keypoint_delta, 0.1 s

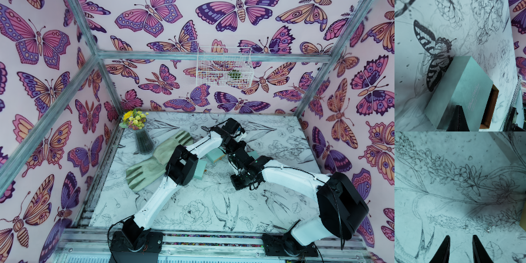R 196 805 353, -11 98 18, 93 3 38, 30. L 257 813 516, 72 68 -11, 58 -69 -43, 0. Camera 861, 1 77 64, 100 -1 0

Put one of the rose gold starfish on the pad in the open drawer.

R500527500505503496514500497 L500505500497504500496504500
